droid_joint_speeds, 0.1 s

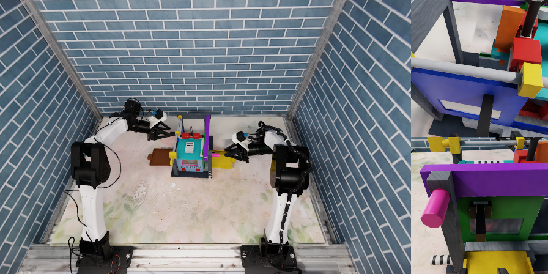R joints -4 119 85 -62 -75 -97, 384 -173 141, 5 96 -26, 100 -5 0, 24. L joints -6 131 112 -45 58 60, 499 107 151, 14 -87 -48, -99 -15 -1, 40. Camera -120 -86 875, 63 1 -78, 0 -100 -2

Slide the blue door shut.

[0.00, 0.00, 0.00, 0.00, 0.00, 0.00, 0.75, -0.05, 0.03, 0.01, 0.08, -0.02, -0.06, 0.57]
